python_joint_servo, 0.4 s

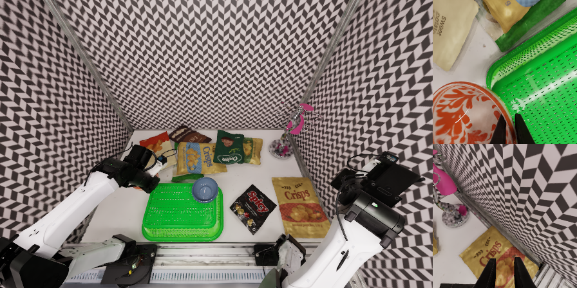R joints -48 50 75 -60 -2 -1, 171 -483 345, 56 -58 -59, -72 -70 0, 18. L joints -19 72 64 -65 -1 15, 247 223 168, 27 -8 -96, -54 -84 -8, 9. Camera -45 -55 793, 64 1 -77, 0 -100 -1
right.servo_j([-0.836, 0.876, 1.301, -1.047, -0.040, -0.018])
right.gripper.move(0.018)
left.servo_j([-0.340, 1.257, 1.110, -1.133, -0.015, 0.254])
left.gripper.move(0.009)

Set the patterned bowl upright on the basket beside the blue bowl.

right.gripper.move(0.019)
left.servo_j([-0.578, 1.078, 0.964, -1.005, -0.134, 0.280])
left.gripper.move(0.002)
